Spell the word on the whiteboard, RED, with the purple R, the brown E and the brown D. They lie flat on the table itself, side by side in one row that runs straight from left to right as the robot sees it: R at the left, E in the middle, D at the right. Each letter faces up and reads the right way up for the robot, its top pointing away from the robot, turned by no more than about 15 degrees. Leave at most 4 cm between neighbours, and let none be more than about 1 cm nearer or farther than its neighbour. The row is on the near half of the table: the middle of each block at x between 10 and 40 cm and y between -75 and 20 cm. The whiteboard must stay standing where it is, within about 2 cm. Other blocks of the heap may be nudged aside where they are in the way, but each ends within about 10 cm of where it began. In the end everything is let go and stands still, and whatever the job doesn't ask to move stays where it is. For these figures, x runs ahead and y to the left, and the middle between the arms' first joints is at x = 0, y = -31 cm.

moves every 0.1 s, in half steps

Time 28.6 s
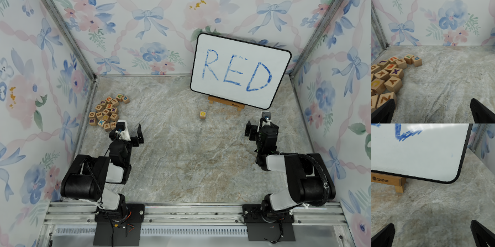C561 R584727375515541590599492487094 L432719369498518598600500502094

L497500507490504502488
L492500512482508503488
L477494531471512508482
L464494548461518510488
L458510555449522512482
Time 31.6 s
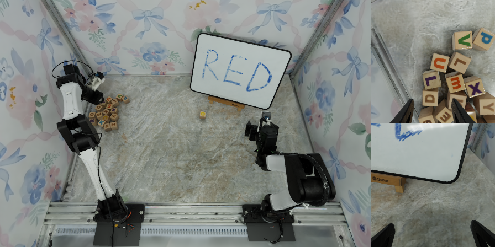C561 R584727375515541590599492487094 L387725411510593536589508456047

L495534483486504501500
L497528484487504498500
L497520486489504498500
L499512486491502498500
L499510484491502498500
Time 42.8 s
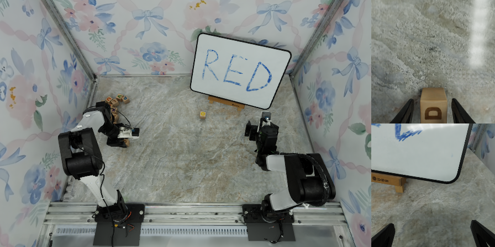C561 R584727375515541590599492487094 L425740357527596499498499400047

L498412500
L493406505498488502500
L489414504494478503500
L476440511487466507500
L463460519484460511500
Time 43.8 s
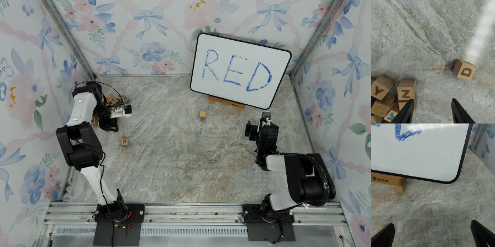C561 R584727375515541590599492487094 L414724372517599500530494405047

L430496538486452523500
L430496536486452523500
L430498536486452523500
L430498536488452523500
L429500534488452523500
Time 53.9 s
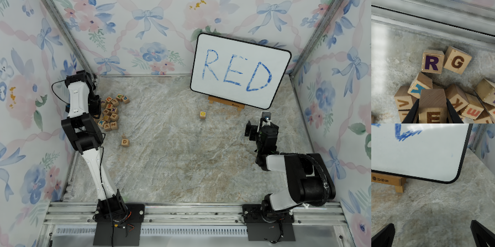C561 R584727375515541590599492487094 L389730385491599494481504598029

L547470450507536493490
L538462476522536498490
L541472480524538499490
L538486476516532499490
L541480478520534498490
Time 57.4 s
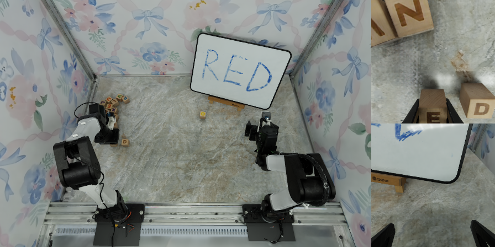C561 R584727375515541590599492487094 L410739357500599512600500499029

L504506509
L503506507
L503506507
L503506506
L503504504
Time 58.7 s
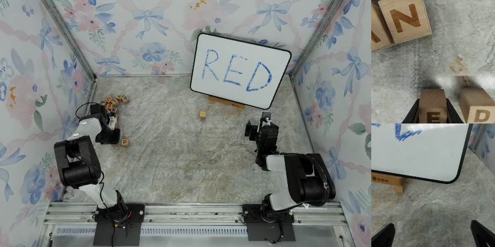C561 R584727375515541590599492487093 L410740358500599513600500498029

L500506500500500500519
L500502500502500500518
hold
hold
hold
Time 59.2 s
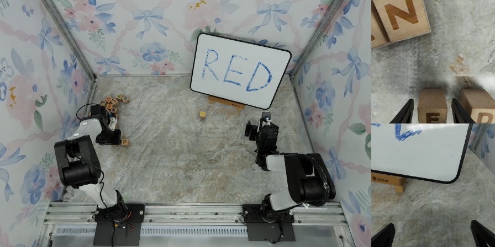C561 R584727375515541590599492487093 L410741358500599513600500498047

L500496502
L500478502
L500460502
L500432502
L499406506
L490402514502496502500
L483414516500494500500
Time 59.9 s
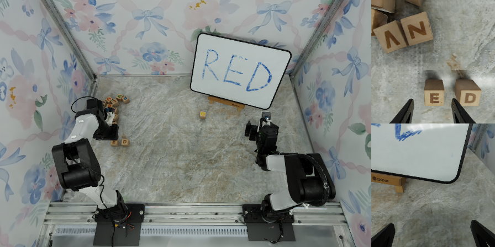C561 R584727375515541590599492487093 L410730360500599514600501498047

L462444524494492499500
L447468533487492498500
L443490531485492497500
L441498534485494497500
L443494533485496497500
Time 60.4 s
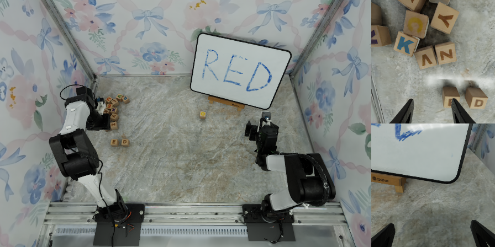C561 R584727375515541590599492487093 L401726368500599511600500502047

L439490542487496498500
L435492543487496498500
L434496539485496499500
L435498535484496499500
L458498514485498499500
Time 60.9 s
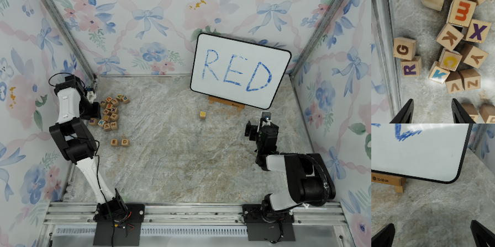C561 R584727375515541590599492487093 L387725383500600508600500505047

L466500504485498499500
L471500499485496497500
L463498511487496498500
L468504504487496498500
L476510492490494500500
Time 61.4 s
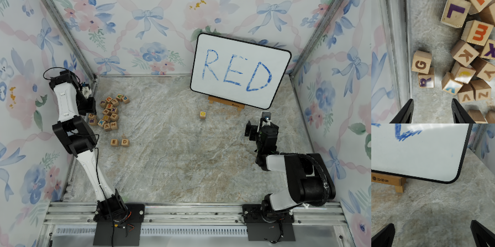C561 R584727375515541590599492487093 L380725388500600505600500507047

L483512487492494500500
L484512491494494501500
L486516492494494501500
L489522494494494499500
L491522494494496499500
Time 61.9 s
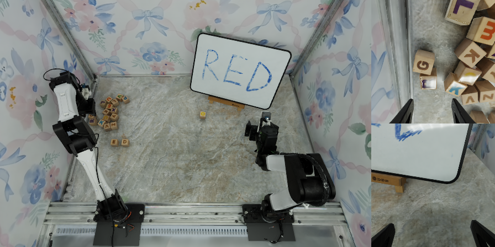C561 R584727375515541590599492487093 L380727388500600502600500507047

L491522496494496499500
L489518496494496499500
L489512496496496501500
L491506494496496501500
L490500492496494501500
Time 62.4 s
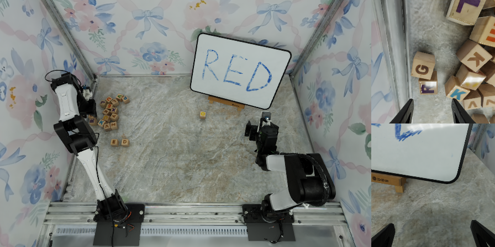C561 R584727375515541590599492487093 L379730388501600501600499507047

L490500492496494501500
L490500492
L493502493
L497504494
L499504496
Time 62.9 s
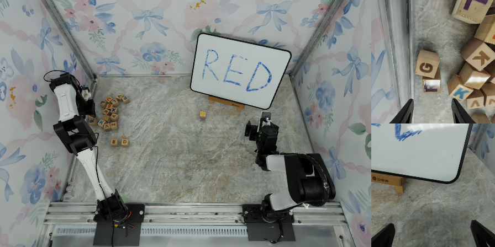C561 R584727375515541590599492487093 L378730387501600500600500509047

hold
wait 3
L498504500
L496512501
L496524501
L496538499
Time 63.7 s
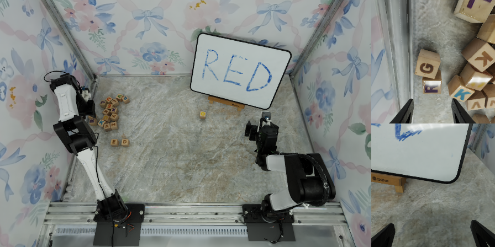C561 R584727375515541590599492487093 L378732387501600498600499510047

L496544499
L495534505
L494520509507502503500
L496510509507502503500
L497510507
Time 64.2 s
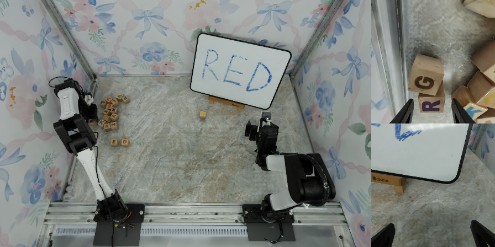C561 R584727375515541590599492487093 L378739386502600497599499510047

L497508507
L497510505
L498510502
L498506502
L496504503
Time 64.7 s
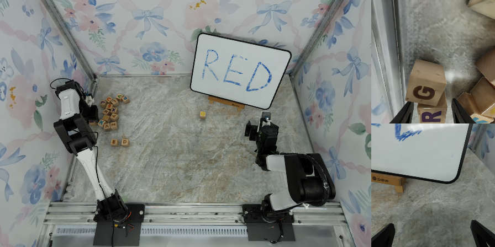C561 R584727375515541590599492487093 L378741386501600497599499510047

L498502502
hold
L498496502
L498494500
L498496500
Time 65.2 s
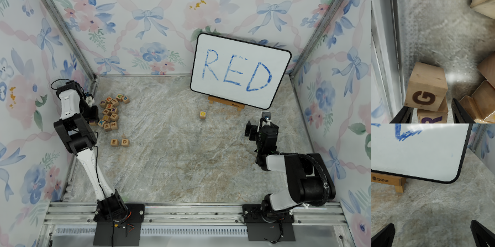C561 R584727375515541590599492487093 L378742387501600498599499510047

L498494500
L498488502
L499486504
L498486502
L500486502
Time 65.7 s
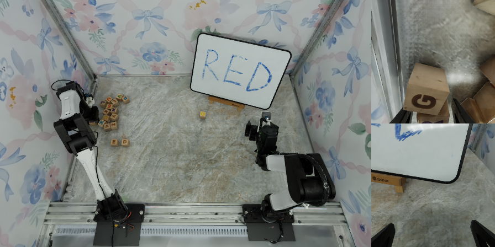C561 R584727375515541590599492487093 L378743386501600498599499510047

L500488502
L500492502
hold
hold
hold
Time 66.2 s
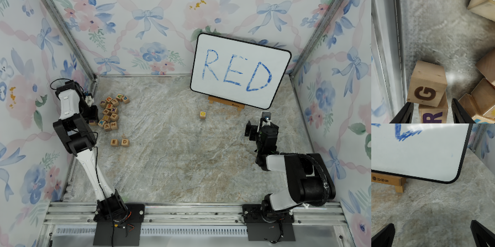C561 R584727375515541590599492487093 L378741387501600499600500510047

L500502500500500500460
L500502500500500500460
L500500500500500500471
L500496500500500500472
L500480500500500500472
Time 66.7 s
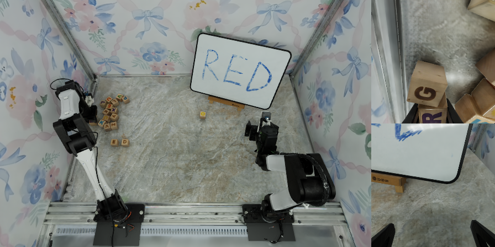C561 R584727375515541590599492487093 L378741387501600499600500510029

L500462500
L500436500
L500416500502500502490
L508432488498516500490
L514456477493532497490
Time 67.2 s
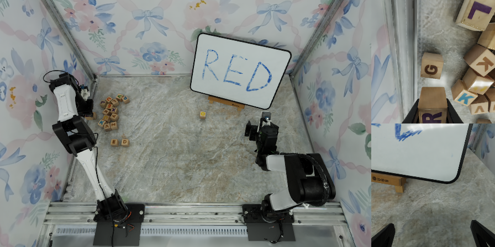C561 R584727375515541590599492487093 L377730388499600503600501506029

L525476461489544496490
L532480455493552497490
L539480448496556499490
L538482454502558500490
L534486465507558503490
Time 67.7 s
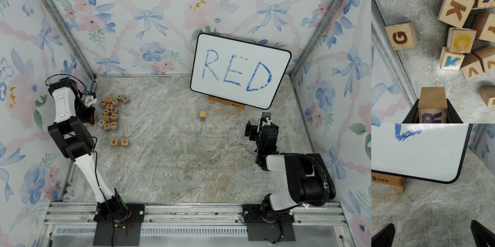C561 R584727375515541590599492487093 L382727376501600496597498477029

L534496467507560503490
L537500468506560501490
L537500468506560501490
L535498469506560501490
L536498466506560501490
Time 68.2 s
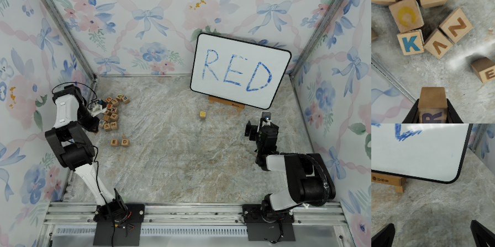C561 R584727375515541590599492487093 L389726366501600497584498445029

L538498466504560501490
L538500464504560501490
L535502469504560499490
L529504472502560500490
L521512484502560500490
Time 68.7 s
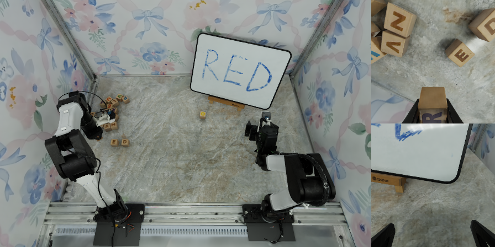C561 R584727375515541590599492487093 L396726358500600498560499420029

L517520491502560500490
L512534498502560500490
L509540502502560500490
L505544507502556500490
L506540509502550500490
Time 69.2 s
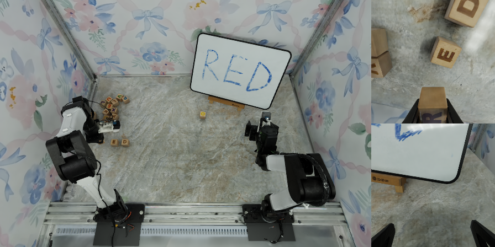C561 R584727375515541590599492487093 L397731356499600499530500405029

L506540509500544500490
L505534507498534498490
L507534505497530496490
L508536500495528497490
L509542496493530495490
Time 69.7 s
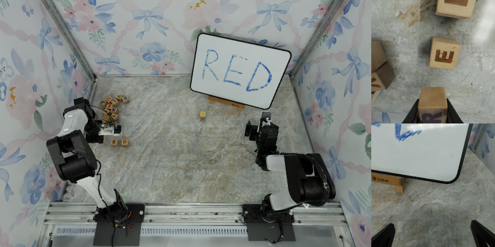C561 R584727375515541590599492487093 L396734358498600502511503401029

L509544496493530495490
L509542496493522495490
L509538496493514495490
L509532496493508495490
L509528496493504495490
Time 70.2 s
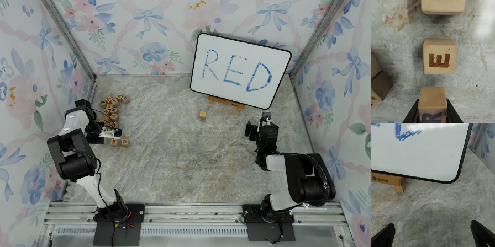C561 R584727375515541590599492487093 L396737358498600503500503400029

L509526494493504495490
L511526492491502496490
L511526492491502494490
L511522492493502495490
L509512494495502497490
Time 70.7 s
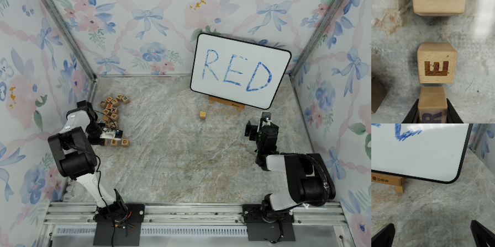C561 R584727375515541590599492487093 L397740357499600500499500400029

L506502497
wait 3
L502502502
L502504502
L500504502500498498519
L500504502500498498520
L500504502500498498517
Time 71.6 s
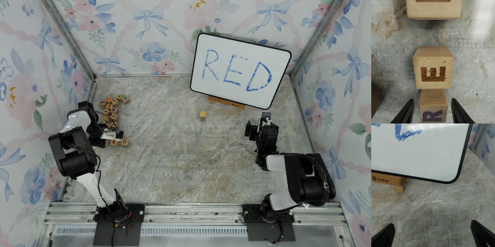C561 R584727375515541590599492487093 L397741357499600499499499400047

hold
hold
hold
L500482502
L500464502
L500434502
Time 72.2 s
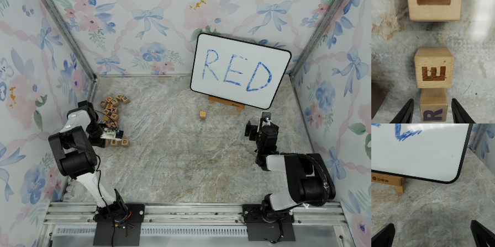C561 R584727375515541590599492487093 L398740357500600498499498400047

L500410500
L501394496
L502384491
L506398487
L507414482
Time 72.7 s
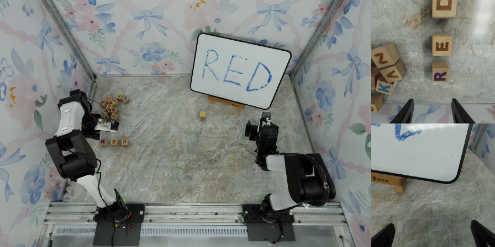C561 R584727375515541590599492487093 L397723360500600500499500400047

L508444478498500498540
L506460480498500500540
L505470485500500500527
L502472491502500502507
L499472496
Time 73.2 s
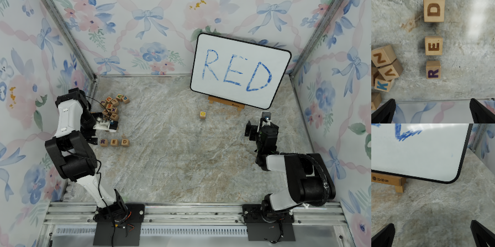C561 R584727375515541590599492487093 L398721358501600497499497400092

L500474498507500503500
L500474498507500503500
L500476498507500503500
L500484498
L500494500
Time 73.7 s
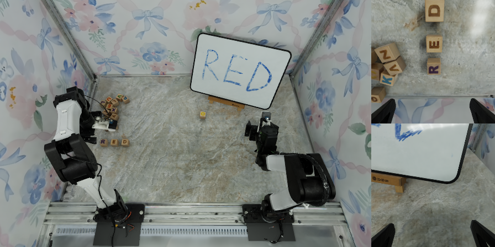C561 R584727375515541590599492487093 L398717357500600500499500400092

hold
hold
hold
hold
hold
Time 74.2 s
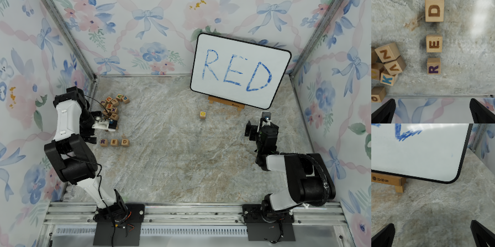C561 R584727375515541590599492487093 L398717357500600500499500400092

hold
hold
hold
hold
hold
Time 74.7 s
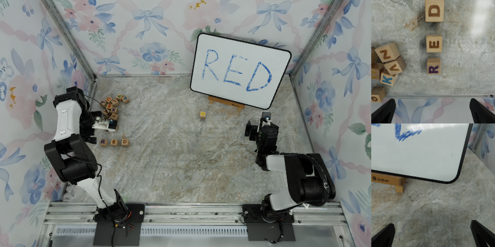C561 R584727375515541590599492487093 L398717357500600500499500400092

hold
hold
hold
